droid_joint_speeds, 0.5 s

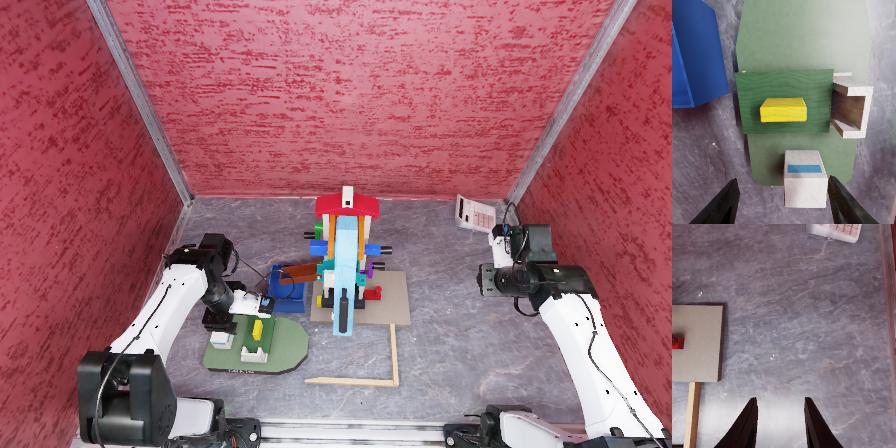R joints -1 66 66 -58 -1 0, 288 -307 225, 52 0 -85, 0 -100 0, 33. L joints -2 79 61 -71 7 91, 227 277 130, 2 -13 -99, -100 5 -3, 64. Camera -122 37 898, 65 1 -76, 2 -100 1

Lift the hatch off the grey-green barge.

[0.00, 0.00, 0.00, 0.00, 0.00, 0.00, 0.66, -0.02, 0.03, -0.05, 0.08, 0.16, -0.01, 0.34]
